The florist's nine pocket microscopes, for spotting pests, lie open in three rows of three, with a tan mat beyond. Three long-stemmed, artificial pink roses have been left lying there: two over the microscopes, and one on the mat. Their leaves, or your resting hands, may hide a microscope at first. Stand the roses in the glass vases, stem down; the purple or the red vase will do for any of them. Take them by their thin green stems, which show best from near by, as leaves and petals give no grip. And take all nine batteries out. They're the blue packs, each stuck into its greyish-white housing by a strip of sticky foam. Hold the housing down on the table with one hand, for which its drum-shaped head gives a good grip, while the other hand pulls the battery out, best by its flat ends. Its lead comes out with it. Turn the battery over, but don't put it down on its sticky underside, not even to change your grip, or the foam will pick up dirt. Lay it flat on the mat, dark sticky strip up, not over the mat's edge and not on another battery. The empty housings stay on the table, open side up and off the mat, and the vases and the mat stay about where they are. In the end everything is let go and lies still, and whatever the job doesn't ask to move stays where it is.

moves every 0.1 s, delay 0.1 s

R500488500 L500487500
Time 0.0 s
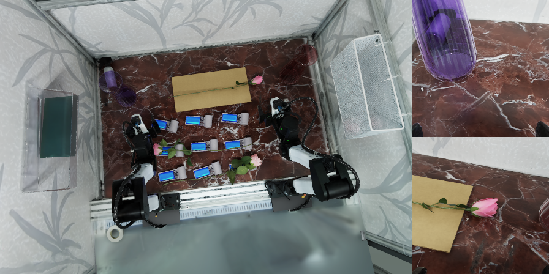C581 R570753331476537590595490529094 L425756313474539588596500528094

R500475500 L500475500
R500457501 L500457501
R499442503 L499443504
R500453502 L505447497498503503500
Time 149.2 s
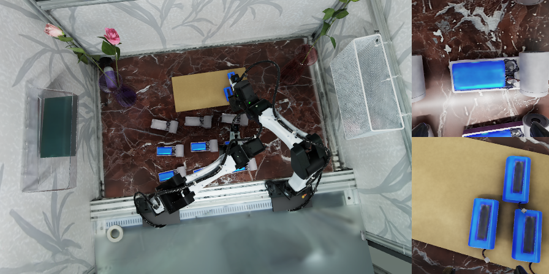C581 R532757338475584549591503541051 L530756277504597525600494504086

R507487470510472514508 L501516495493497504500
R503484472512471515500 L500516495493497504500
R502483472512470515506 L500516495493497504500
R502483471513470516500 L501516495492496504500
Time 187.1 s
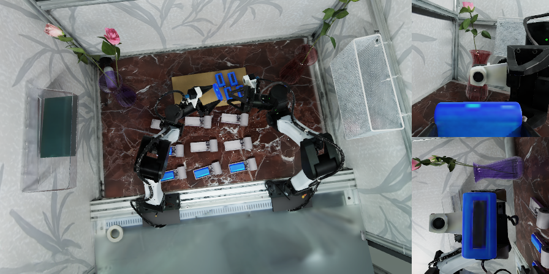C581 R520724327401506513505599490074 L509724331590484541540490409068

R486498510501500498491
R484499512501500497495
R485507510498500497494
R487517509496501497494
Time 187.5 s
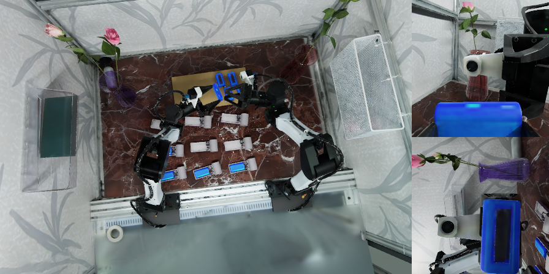C581 R516719329401506512505600495065 L509724331590484541540490409068

R488522508495501497500
R491522507495501497500
R491520505495501497494
R489518504496500498494
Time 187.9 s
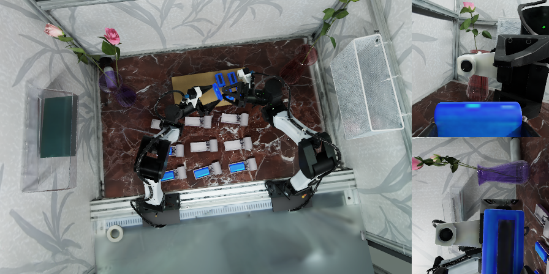C581 R514720331401507513507600494059 L509724331590484541540490409068

R487517504496500498500
R485515503497499499500 L501501498
R486514501497499499500 L502501498
R488514500497499499500 L503501497
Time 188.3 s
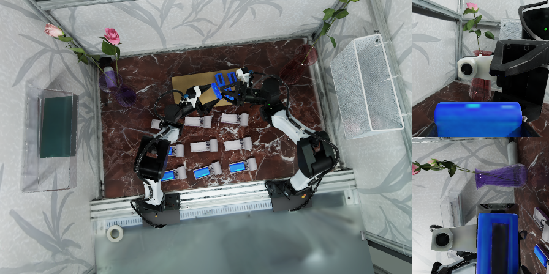C581 R512721332401508515508599493055 L508724332589484543542489410068

R490514499497498499500 L504501496
R492512499497498500500 L504501497
R494511500 L503501498
R496511502498499500460
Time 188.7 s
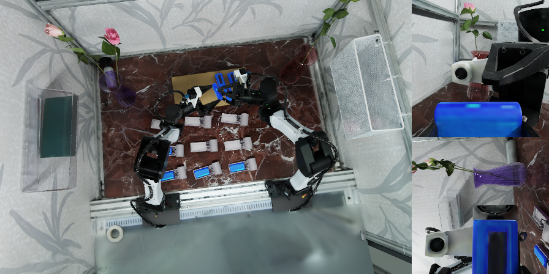C581 R510722331401509514508599492055 L509724331590484541540490409068

R498509502498499500460 L498501502
R499503501499500500464 L497504503
R500502500500500500464 L498502502
R500502500500500500464 L498502502
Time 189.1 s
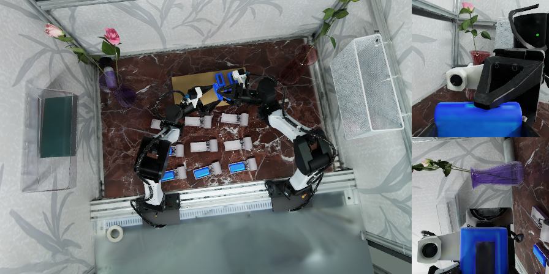C581 R509724332401510513508599490037 L509724331590484541540490409068

L498502502
L498502501
L499501501
hold
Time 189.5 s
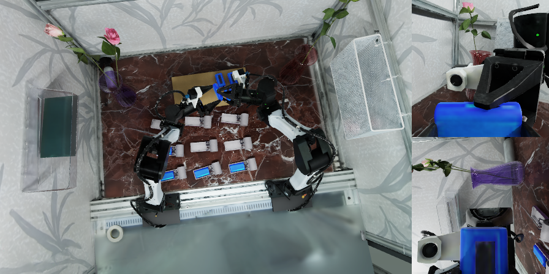C581 R509724332401509513508599490037 L509724331590484541540490409068

L499501501500500500519
L499501501500500500519
L500501501500500500514
hold
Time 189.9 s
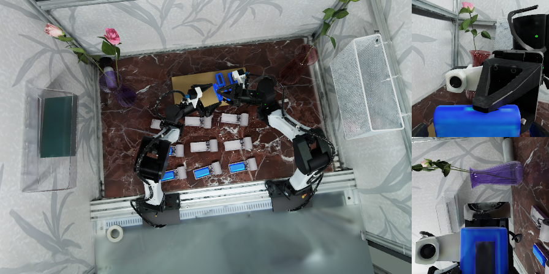C581 R509725332401510513508599490037 L509724331590484541540490409085

R500497500
R500498500
R506502500503500496490 L487504494499499500500
R512505501505500492490 L474506487497499501500
R518508501505500488490 L462509481496498502500
R514508503507500484490 L458505477494496505500
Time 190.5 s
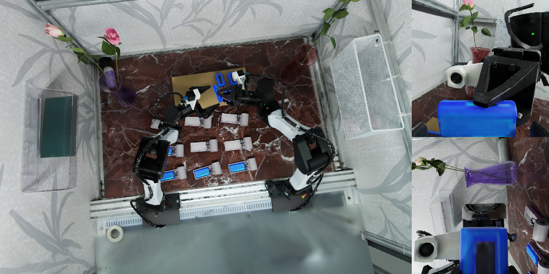C581 R509727331402512513511599491037 L507726330590485541540489409085

R511505506510501482490 L461499473492494507500
R507501506510501484490 L472498476492495507500
R506507504510501481490 L474504476489494509500
R505513505510501478490 L472515478484492512500
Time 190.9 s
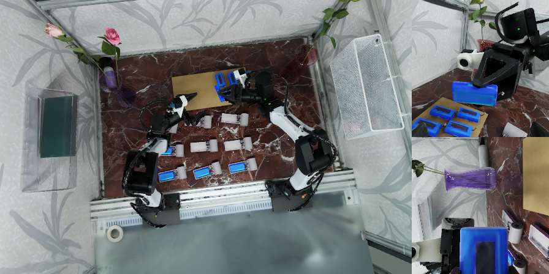C581 R512733334405528514529596499037 L493724322587493548547485413085

R503515505511501476490 L467523474479490514500
R502518504511500474490 L465524473478489515500
R503525504510500473490 L464528472476488515500
R505530505509501471490 L464535471473488515500
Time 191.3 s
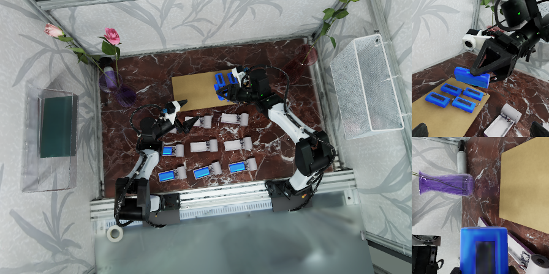C581 R511735336412543519546589509037 L485723315583506555555481419085

R505535507508502471490 L464539469472487515500
R506536506507502470490 L465540466471488515500
R507535507507502471490 L467540464472488515500
R508532508508502471490 L467538463472488515500
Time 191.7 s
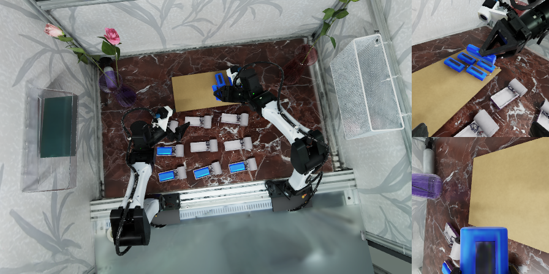C581 R510743338428564526569570519037 L473728306572531563570474433085

R509530508509502471490 L469533463474488515500
R509529509509503471490 L469529464475489516500
R509528509509503471490 L470527463476489516500
R509527510509503471490 L470527462476489516500
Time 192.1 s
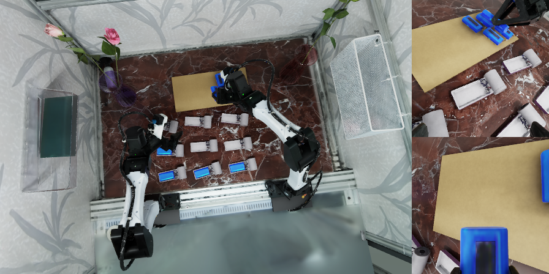C581 R509751340446578533584548525037 L464735297558554561581471449085

R510529510510503471490 L472528460476488515500
R511530510510503471490 L473528459476488515500
R513537510509504472490 L474527460477489515500
R514542510508504474490 L474525462478489515500
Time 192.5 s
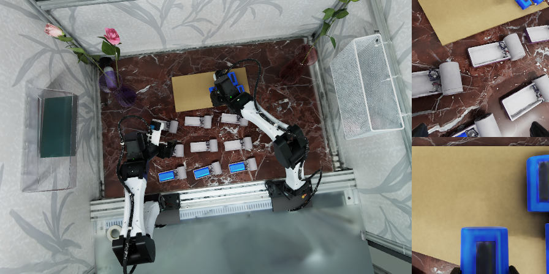C581 R508758342464584541592525529037 L457741288545571555589473463085

R514534509506504480490 L480518470483491512500
R513526507505504486490 L481516471484492511500
R510514508505503492490 L483515472486492510500
R507509508505503496490 L484514473486492509500
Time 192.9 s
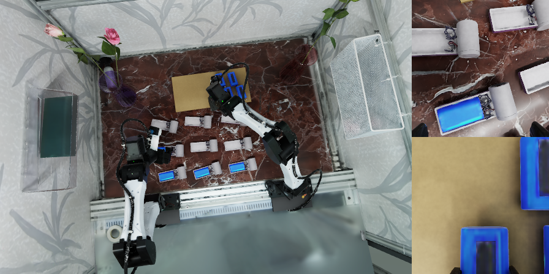C581 R510771343483587545595503530037 L451748279529585544595480476085

R506508506503502497490 L488511479489493507500
R507511502500502497490 L490511479489494506500
R508512499499502496490 L491511480490495505500
R508511498499503496490 L492511480490495505500
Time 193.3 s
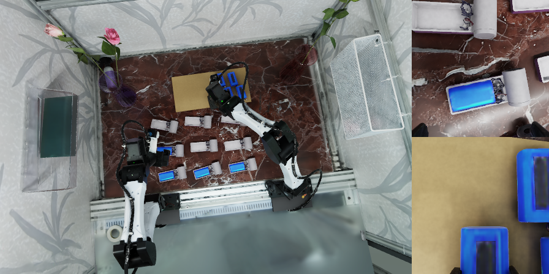C581 R510771346483585549595502530037 L447750275521590539597485483085

R508509498499503496490 L493510481490496504500
R508508498499503497490 L494511481490496504500
R507508498498502497490 L495511481491496503500
R506507497498502498490 L495511481491496503500
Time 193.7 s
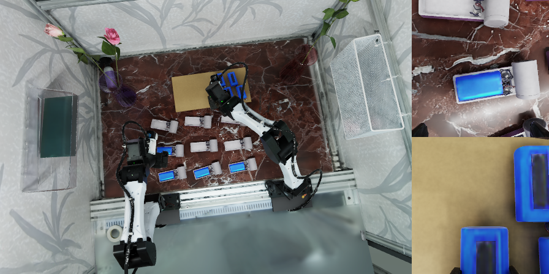C581 R510772346484585550596501529037 L445751273516592536598488487085

R505505497 L496511481491497503500
R504503497 L498510483492498502500
R503502498 L499509484493499501500
R502501498 L500509486493499501500
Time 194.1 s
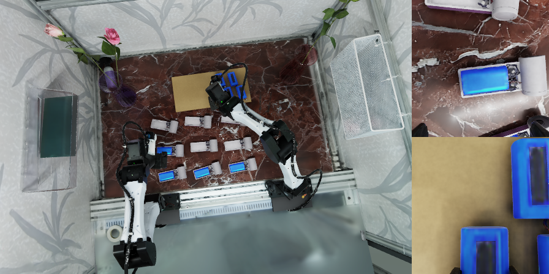C581 R511773345486586549596499528037 L444752272512593533599490490085

L501508486494499500500
L501508487494499500500
L501508487494500500500
L501507489495500500500
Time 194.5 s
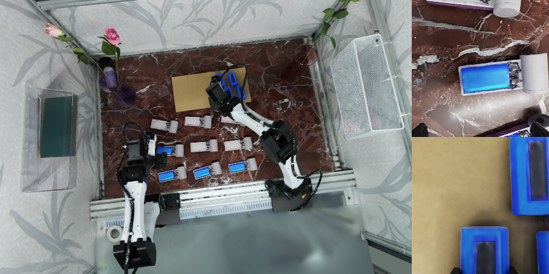C581 R512774345487587548596499527037 L444753270512594532599490491085

L501504492497500500500
L501502496
hold
hold
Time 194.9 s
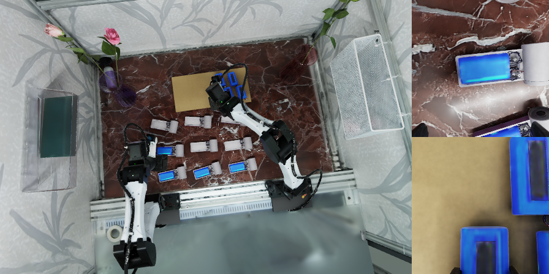C581 R512774345487587548596499527037 L444754268512595528599490492085

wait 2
R500499501500500500514 L501502501499499501500
R500499501500500500514 L502503501498499502500
R500495501500500500513 L503505501497498502500
R500491501 L502507501497497502500
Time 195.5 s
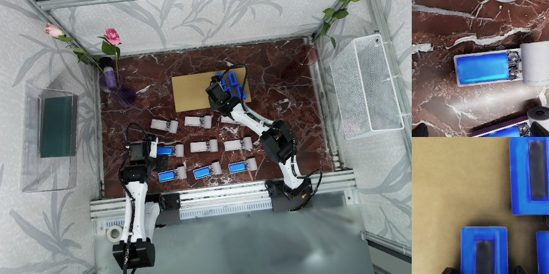C581 R512774345487587548596499527050 L445754268511596527599491491085

R500479500 L501507502497497502500
R500466499 L501507503497497503500
R494452495503495503500 L501507503497497503500
R490441490505491506500 L501506503498497502500
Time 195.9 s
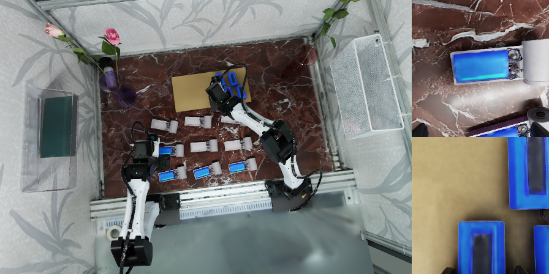C581 R513773344489588546596498527050 L446756267509597524600493493085

R485435486507487508500 L500505504499497502500
R479448473507482509500 L500505504498497502500
R475465463506478509505 L501507503497497502500
R478481468504481507505 L501506503498497502500
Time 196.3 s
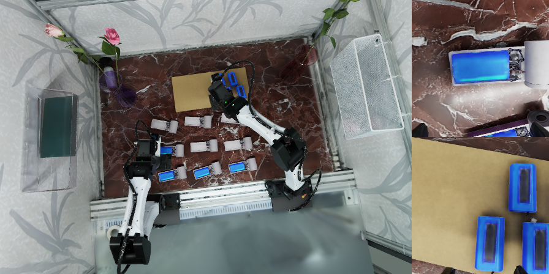C581 R511758341481584551594501534050 L447757268507597522600494495085

R474487470506480509506 L501504503499497502500
R471486470508479512500 L501504504499497502500
R474484474508481511500 L501505503498498502500
R468479472509479513500 L501506503498498502500
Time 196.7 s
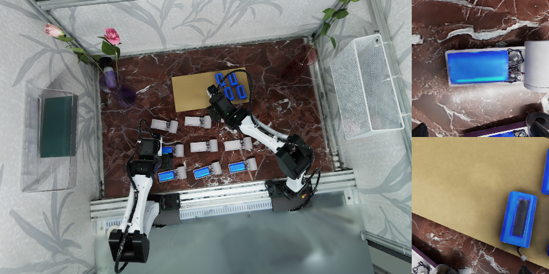C581 R507759330470583547587503549057 L448759268505598520600495497085

R464476472511478515500 L501505503498497502500
R471478475509481513500 L500504503499498502500
R469479471509480514508 L500505503498497502500
R467478469510478515508 L501505504498497503500
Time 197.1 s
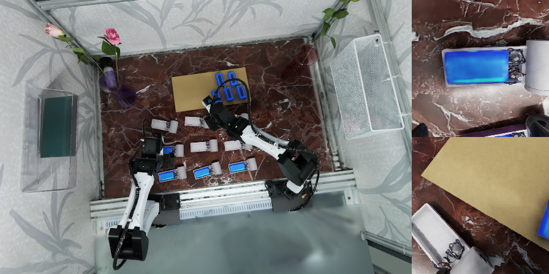C581 R501760320456578544577507564057 L448760267503598518600497498085

R471479473509481513500 L501505503498498502500
R469478469509479514500 L500502504
R467477467510478515500 L498500504
R473477471509481514500 L498500504
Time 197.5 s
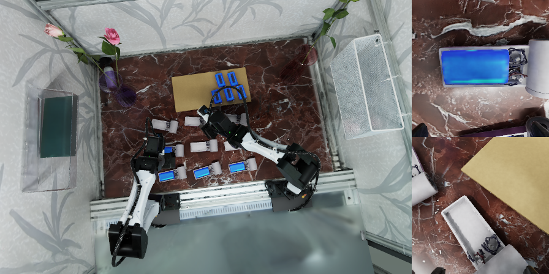C581 R495760310442572539563509577065 L449762267502599515600498500085

R470477468509479514508 L499500504
R468476466510478515508 L499500504
R473477470509480514500 L499500503
R471479466509479515500 L499499503
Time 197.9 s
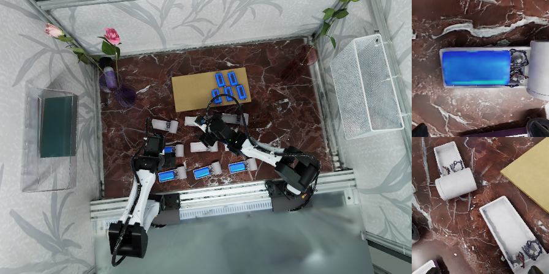C581 R489761300431565531549509587072 L449762268501599515600499500085

R470481464509477516500 L499498503
R473482470508480514500 L500498502
R472490468508479513505 L500498502
R474497470507480512505 L500498502
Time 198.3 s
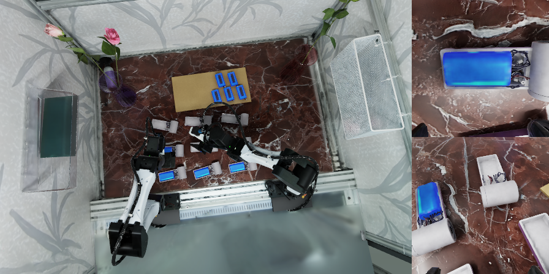C581 R482758292420556523532508594073 L449762268501599515600499500085

R476505469506480510500 L500498502
R479508472506482509500 L500498501
R481503477506484509500
R483501481505486509500
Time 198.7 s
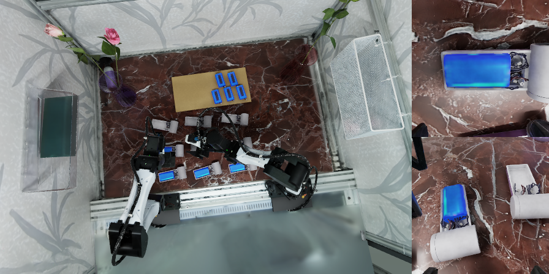C581 R477762285415550513518506598077 L449762268501599516600499500085

R486499484504488508500
R487499485504489507500
R488498486503490506500
R488498486503490506500
